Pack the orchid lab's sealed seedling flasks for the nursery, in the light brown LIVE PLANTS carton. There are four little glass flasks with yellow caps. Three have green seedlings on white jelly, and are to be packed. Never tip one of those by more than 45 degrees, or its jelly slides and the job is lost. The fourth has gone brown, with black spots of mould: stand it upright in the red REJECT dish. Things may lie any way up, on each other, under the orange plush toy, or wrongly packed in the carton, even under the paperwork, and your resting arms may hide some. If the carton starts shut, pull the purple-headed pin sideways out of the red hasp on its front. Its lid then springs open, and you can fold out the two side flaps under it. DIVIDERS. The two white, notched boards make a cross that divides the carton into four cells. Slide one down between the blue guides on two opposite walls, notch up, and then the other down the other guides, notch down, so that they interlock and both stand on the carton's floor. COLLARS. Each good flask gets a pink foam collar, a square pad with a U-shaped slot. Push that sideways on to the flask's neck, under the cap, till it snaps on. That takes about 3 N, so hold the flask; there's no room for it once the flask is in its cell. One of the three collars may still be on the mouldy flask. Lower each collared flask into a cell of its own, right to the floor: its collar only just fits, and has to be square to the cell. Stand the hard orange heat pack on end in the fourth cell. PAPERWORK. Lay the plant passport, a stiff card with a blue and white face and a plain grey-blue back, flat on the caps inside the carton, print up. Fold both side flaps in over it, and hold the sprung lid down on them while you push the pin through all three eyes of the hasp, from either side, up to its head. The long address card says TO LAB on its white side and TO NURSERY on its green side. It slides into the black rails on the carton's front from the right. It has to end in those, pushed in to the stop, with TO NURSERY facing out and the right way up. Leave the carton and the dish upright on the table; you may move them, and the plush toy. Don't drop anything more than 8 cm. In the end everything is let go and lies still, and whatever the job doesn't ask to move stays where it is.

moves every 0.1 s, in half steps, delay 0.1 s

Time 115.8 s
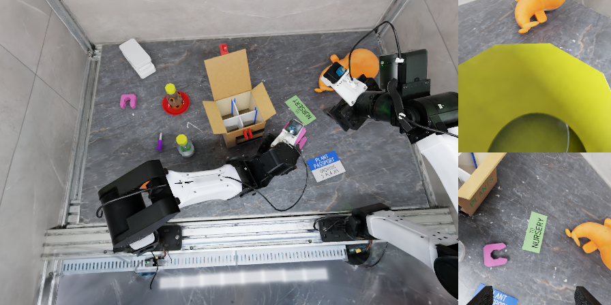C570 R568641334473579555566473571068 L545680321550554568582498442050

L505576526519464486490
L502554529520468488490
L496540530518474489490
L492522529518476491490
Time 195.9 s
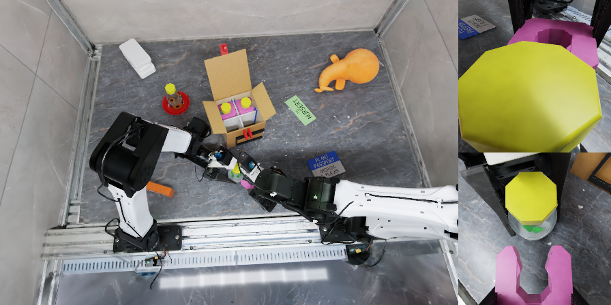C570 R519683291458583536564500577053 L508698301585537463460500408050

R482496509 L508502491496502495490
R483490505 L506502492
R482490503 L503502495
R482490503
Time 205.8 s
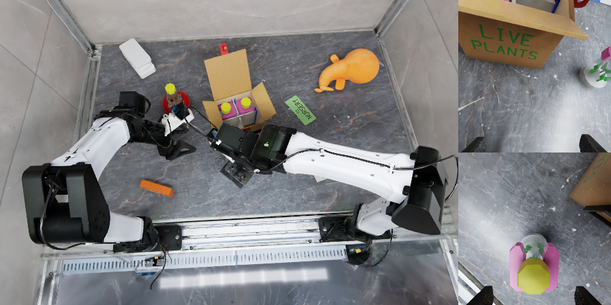C570 R507669300480596517561499579068 L471679323572569512538475411073

hold
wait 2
R496522501500502500500
R493542504501504502500
R495550504
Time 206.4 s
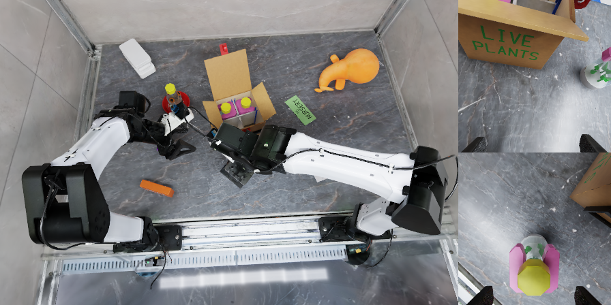C570 R507673300480597517561499579068 L471679324572569512538475411073

R496542501500502500500
R492518502
R491502505
R494498502
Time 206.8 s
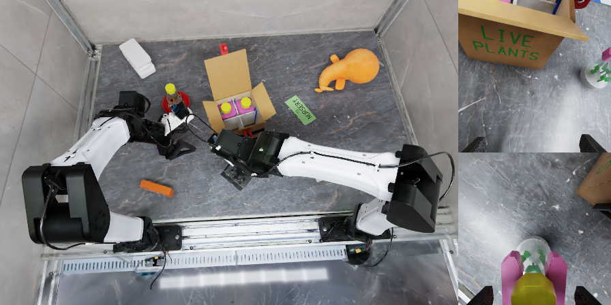C570 R507677300480597517561499579068 L471679324572569512538476411073

hold
hold
hold
hold
R500500500500502500460
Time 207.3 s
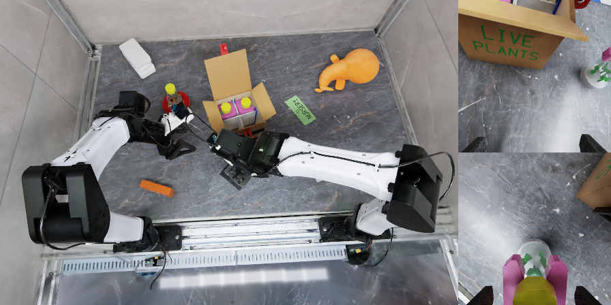C570 R506677301480596517561499579068 L471679324572569512538476411073

R500498500500502500460
R500498500500502500460
R500498500500502500470
R500498500500500500471
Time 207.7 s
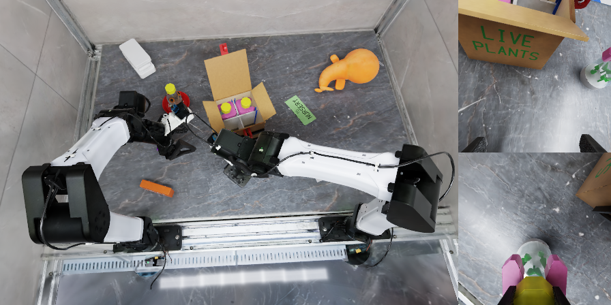C570 R506677301480596517562499578031 L471679324572569512538476411073

R500498500500500500471
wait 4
R503480497 L493482510501486496500
R507460496 L486464523500474492500
R513428496499502498490 L469430538497450488500
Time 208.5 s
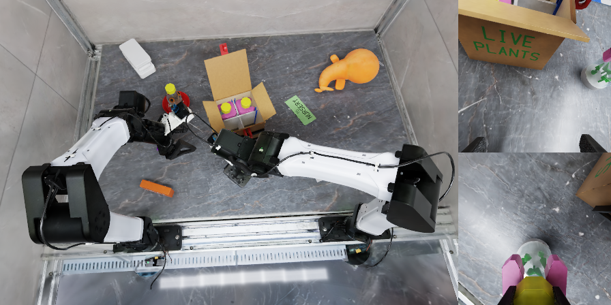C570 R507677300481597516562499578030 L470678325572568514541475412073

R517396501500504500490 L454400551496430485500
R513370511501508502490 L448384552496422485500
R521360515502510499490 L446382551496420485500
R526356520502512499490 L457414537492436488500
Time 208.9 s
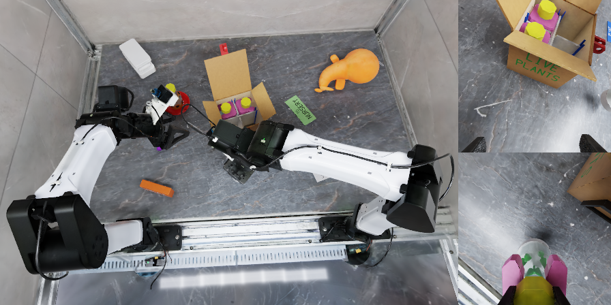C570 R507662301482597516564499577030 L465662331568563538565472429073

R529362521501512498490 L464444527489450491500
R529380535503518497490 L473474516490466494500
R525400551503522497490 L479490512494476500500
R536438583503536497490 L483494507499484502500
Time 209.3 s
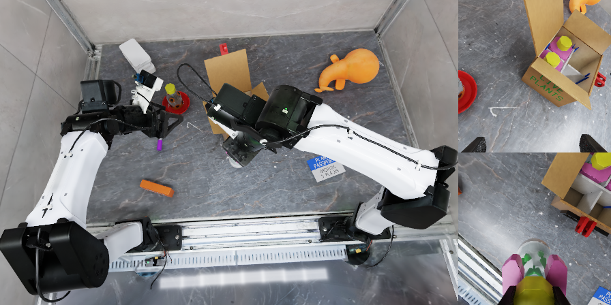C570 R507638309479596520571501571030 L462656334564562546574465443073

R546464610504548499490 L483492507501488504500
R549486636507558502490 L485492506504490505500
R541494651511562509490 L486492508504492505500
R526512634512554511490 L488492508504494505500
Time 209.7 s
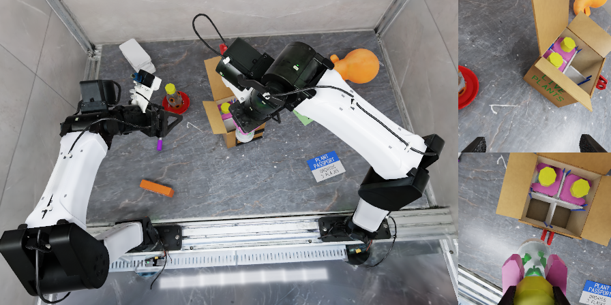C570 R514637327485596525586501550030 L461655334562562547576465445073

R514526616510544512490 L491496507503496503500
R502526574510528512490 L495496505
R496522543509516510490 L499496502
R495518520508508506490
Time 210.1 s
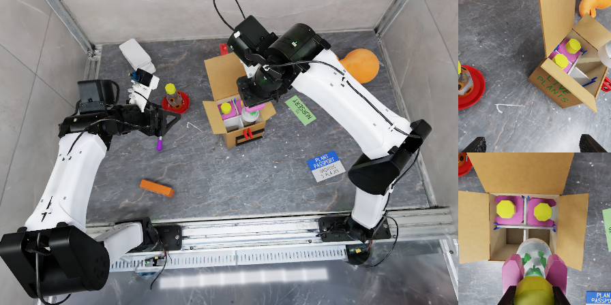C570 R517645339489596526594502533030 L460655335560563549578467447073

R496504514510504506490
R494486514512502507490
R495476512513502509490
R497470511513502509490
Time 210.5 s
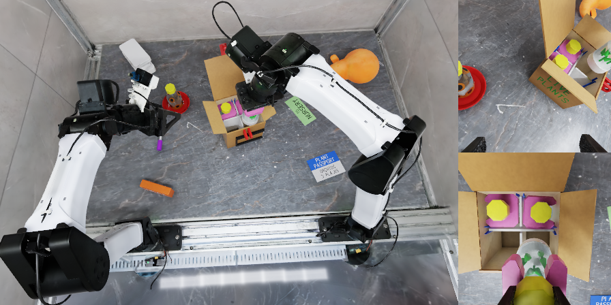C570 R516649340490596526594501533030 L460655335560563549578467447073

R498470509510500507490
R500468508510500507490
R500466506510500507490
R500468506510500507490
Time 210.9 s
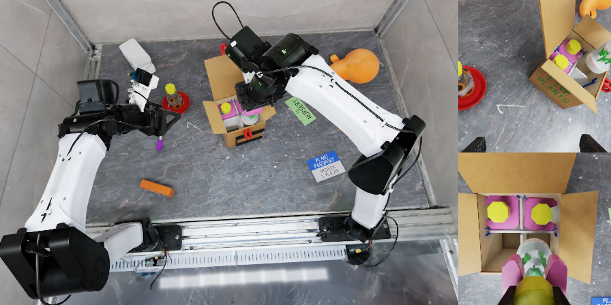C570 R516648340488596527595502533030 L460655335560563549578467447073

R502470506510500506490
R501480504507500504490
R501492504
R499502504
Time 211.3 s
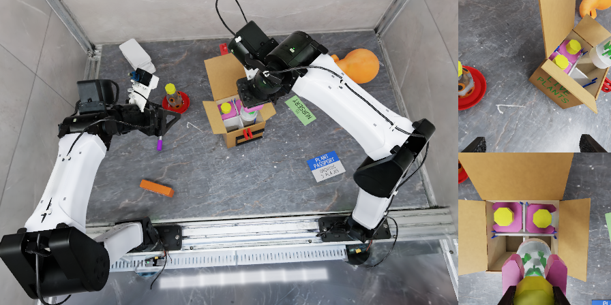C570 R516644341486594531595504532030 L460655335560563549578467447073

R499508502
R501508502
R501506502
R500506500
R500506500
R500506500
R500506500
R500506500
R500506500
R501510502
R501514502497500497490
R499524502496498495490
R499532504496498495490
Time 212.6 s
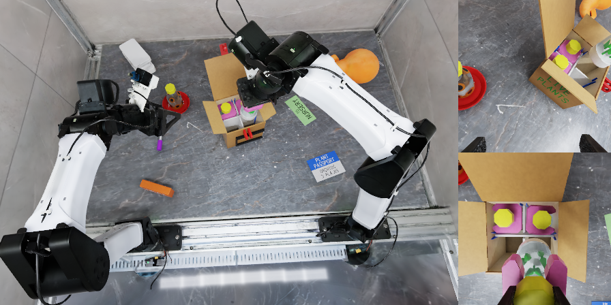C570 R516644341486594531594503533030 L460655335560563549578467447074

R504540501494498493490
R510542499494498493490
R516534498495498495490
R519526495
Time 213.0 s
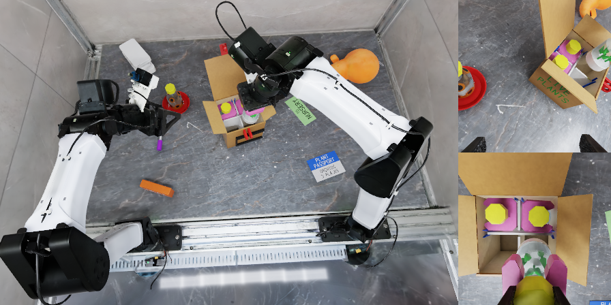C570 R519652340490596527594500533030 L460655335560563549578467447074

R513518494498498501490
R509510495501498502490
R505506496500500500490
R502510499498500501490
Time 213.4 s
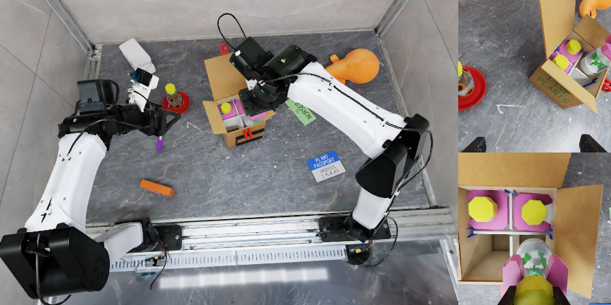C570 R519657340491596526594500534030 L460655335560563549578467447074

R498512501
R492518502498500499490
R490520503
R490520503
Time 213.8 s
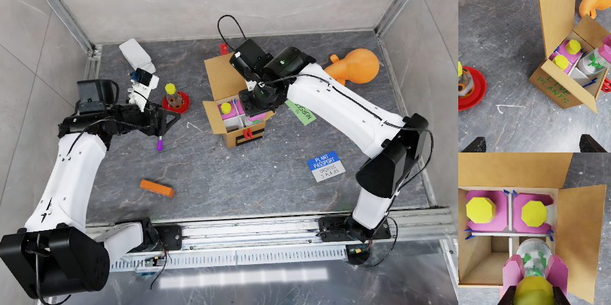C570 R519658341491596526594500534030 L460655335561563549578467446074

R492520500
R494516500
R495514497
R495514497
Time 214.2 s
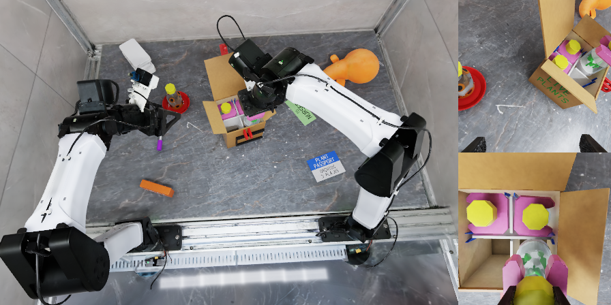C570 R518659341491596526594500534030 L460655335561563549578467446074

R495514497
R495514497
R498508499
hold
hold
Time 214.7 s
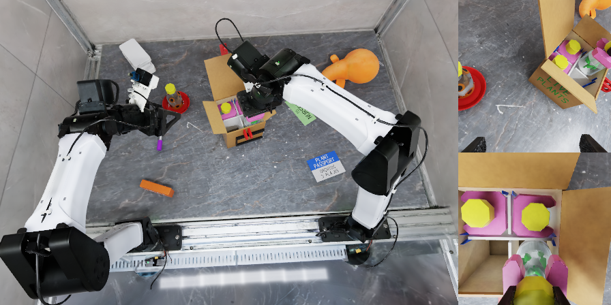C570 R518660341492596525594499534030 L460655335561563549578467446074

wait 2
R496504501
R492512502
R488524503
R484534502501498502490
R492534500501498504490
R496528499504498507490
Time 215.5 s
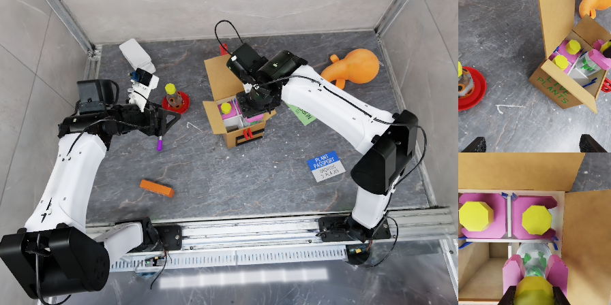C570 R518664342492596525594499534030 L460655335561563549578467446074

R499526498504498507490
R501520498504498507490
R498514499504498507490
R496514499504498507490
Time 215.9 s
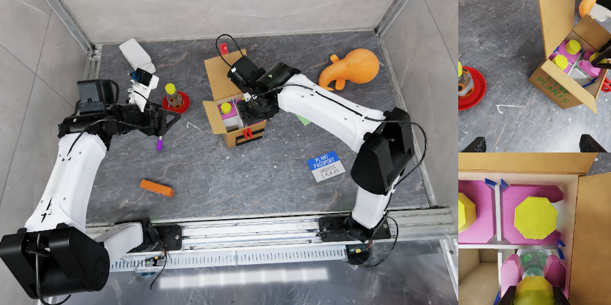C570 R518673341493597523594498534030 L460655335561563549578467446074

R496510499504498505490
R496508499
R494498500
R496498499
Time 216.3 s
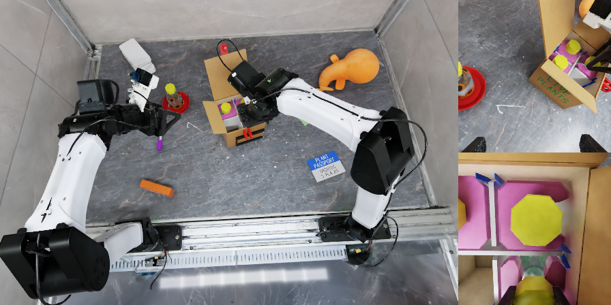C570 R518675341493597524594499534030 L460655335561563549578467446074

R498496499
R499496498
R499496498
R499496498
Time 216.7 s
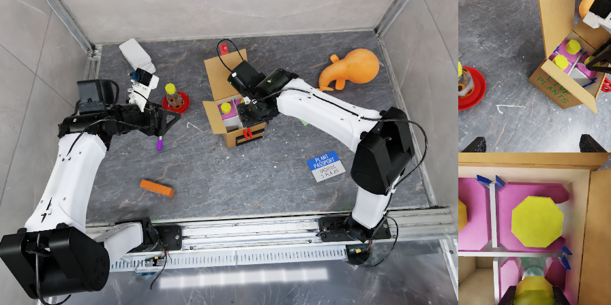C570 R518675341492597524594499534030 L460655335561563549578467446074

R499496498
R498496499
R498496501
R498496501
